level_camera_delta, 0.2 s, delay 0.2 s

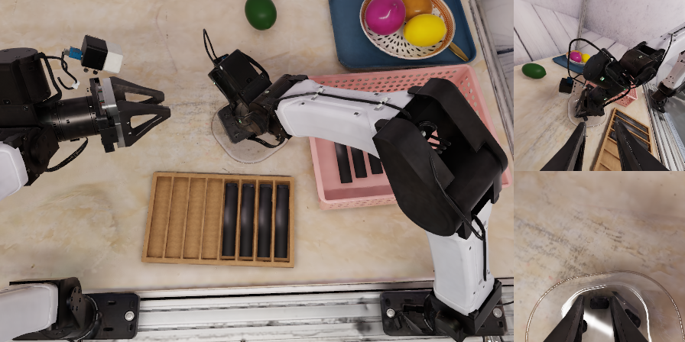R -23 694 378, -23 88 41, 87 0 50, 31. L -144 520 305, 93 20 31, 36 -35 -87, 33. Camera 710, 1 93 36, 100 -1 0

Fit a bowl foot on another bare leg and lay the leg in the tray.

R502506498499499499481 L500500500500500500501
